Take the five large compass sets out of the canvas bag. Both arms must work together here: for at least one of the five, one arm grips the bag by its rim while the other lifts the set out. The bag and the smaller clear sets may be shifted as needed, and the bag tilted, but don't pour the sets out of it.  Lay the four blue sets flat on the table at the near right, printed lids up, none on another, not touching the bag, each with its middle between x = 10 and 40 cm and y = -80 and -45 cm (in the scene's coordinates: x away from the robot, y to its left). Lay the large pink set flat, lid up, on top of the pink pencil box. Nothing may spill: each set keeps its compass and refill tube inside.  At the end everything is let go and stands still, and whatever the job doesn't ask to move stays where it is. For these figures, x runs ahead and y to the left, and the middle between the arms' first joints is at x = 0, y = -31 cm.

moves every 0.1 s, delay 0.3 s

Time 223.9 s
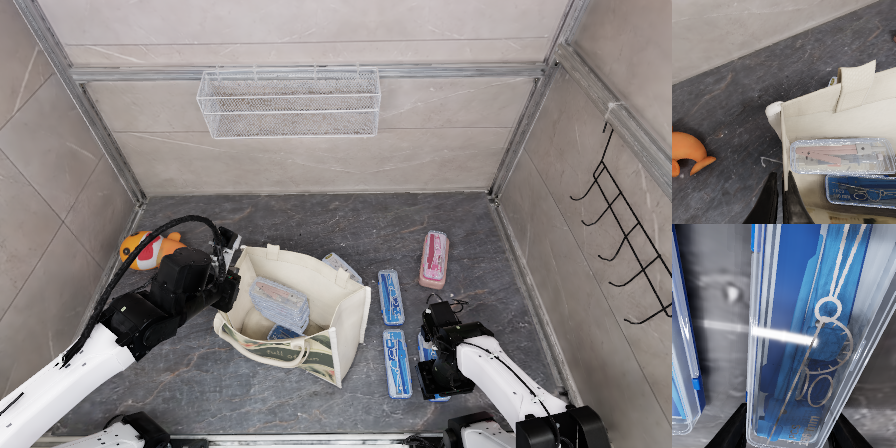C549 R553717318501600497599499517054 L445662359523561576591513462003

R499503505
R499503505
R499503505
R499503505
R499503505
R499503505501499501514
R499503505501499501508
R499502505
R499499505
R499498503
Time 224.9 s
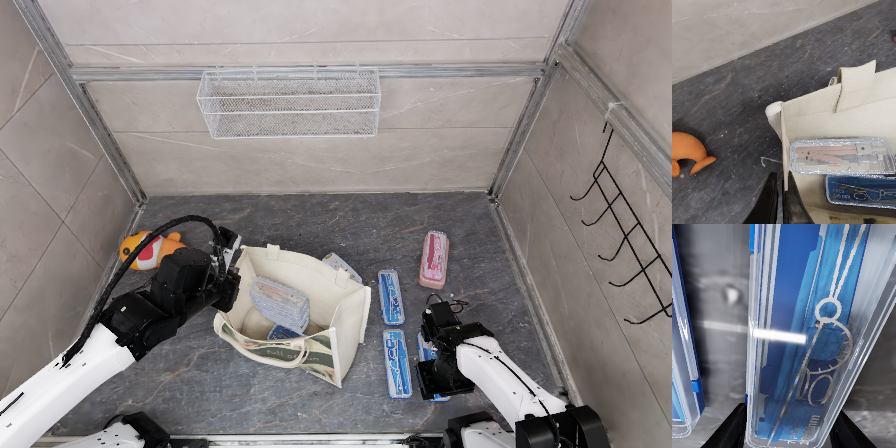C549 R553718318501600498599499517061 L445662359523561576591513462003

R499498502
R499498501
R500482502
R500467502
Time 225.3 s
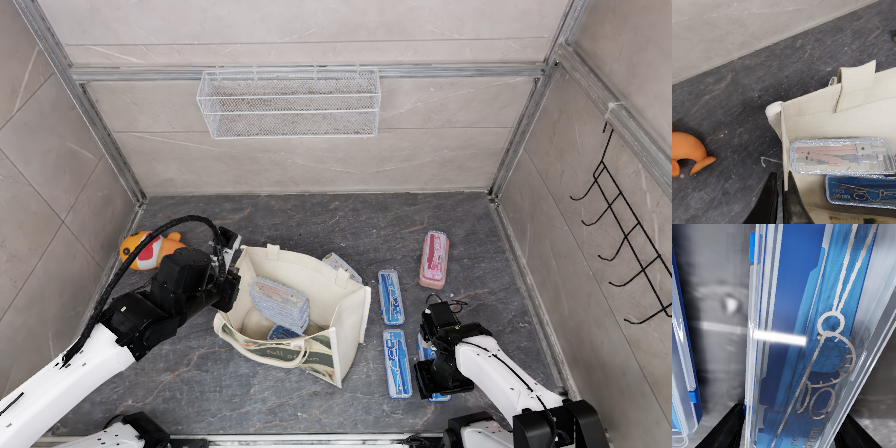C549 R553719319501600498599499517063 L445662359523561576591513462003

R498449504503499501500
R496440501503498501500
R491436502504496502500
R486436504506494503500
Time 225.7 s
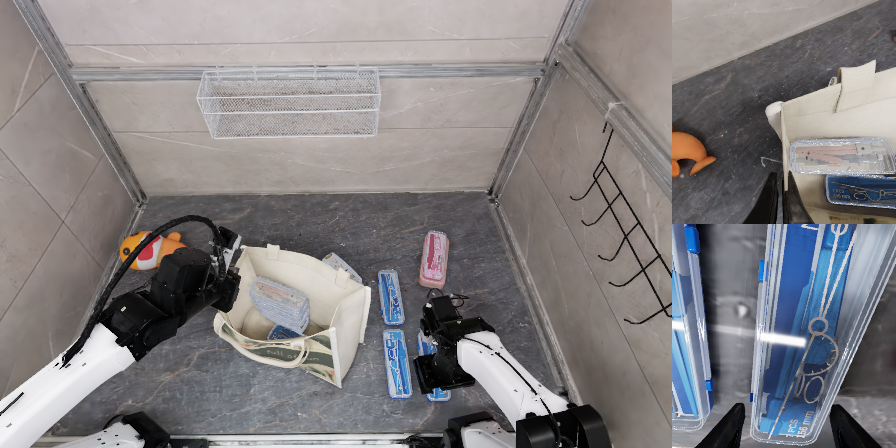C549 R552713322501600501598499518063 L445662359523561576591513462003

R482437508509492504500
R480437511511492504500
R479436514512493505500
R478436516513493505500
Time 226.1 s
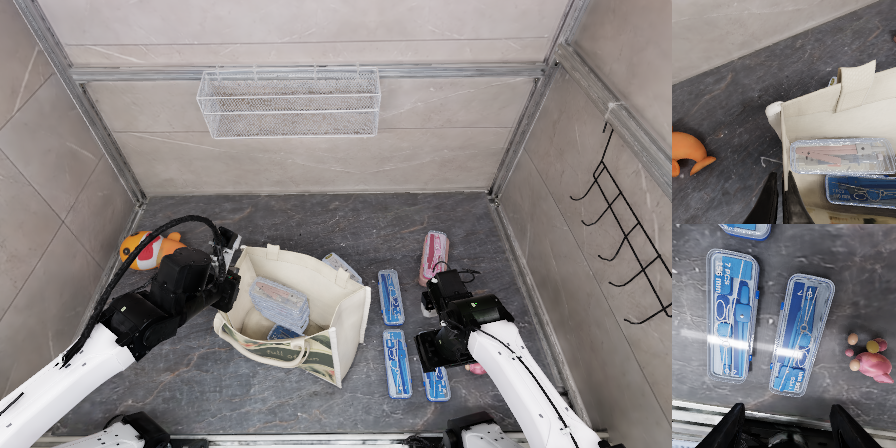C549 R549692328497599512598500522063 L445662359523561576591513462003

R477438518513493505500
R476439518513492505500
R467444517512489505500
R459448515511485504500
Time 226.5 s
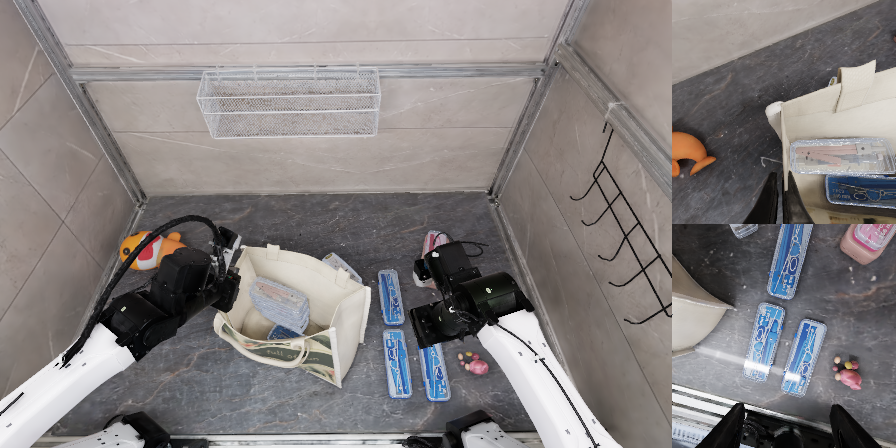C549 R542670335490595528595501531063 L445662359523561576591513462003

R454463509507483502500
R455475505504483501500
R461484502502485500500
R461489500501485500500
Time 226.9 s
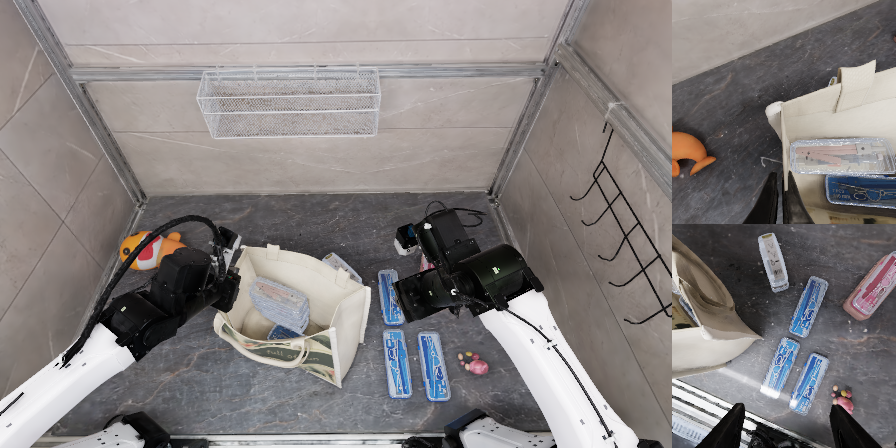C549 R530651341479590539590501544062 L445662359523561576591513462003

R458491498501484500500
R460494497501484500500
R458494497501483500500
R457494497501483500500
